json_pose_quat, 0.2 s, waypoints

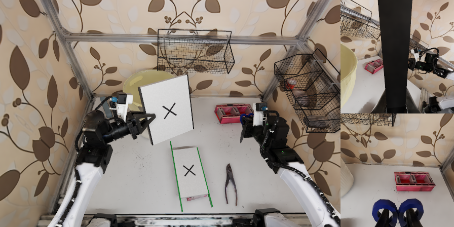R 374 -277 277, 92 7 -38, 7 -100 -2, 22. L 304 125 401, 45 -89 0, -79 -40 47, 16. Camera -91 80 921, 61 -3 -79, -3 -100 2
{"right": {"position": [0.374, -0.277, 0.277], "rotation": [0.029, -0.830, -0.023, -0.556], "gripper": 0.022}, "left": {"position": [0.304, 0.125, 0.401], "rotation": [0.506, 0.673, -0.212, 0.496], "gripper": 0.016}}

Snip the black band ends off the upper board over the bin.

{"right": {"position": [0.364, -0.287, 0.247], "rotation": [0.011, -0.868, -0.013, -0.497], "gripper": 0.017}, "left": {"position": [0.283, 0.113, 0.403], "rotation": [0.516, 0.670, -0.230, 0.481], "gripper": 0.000}}
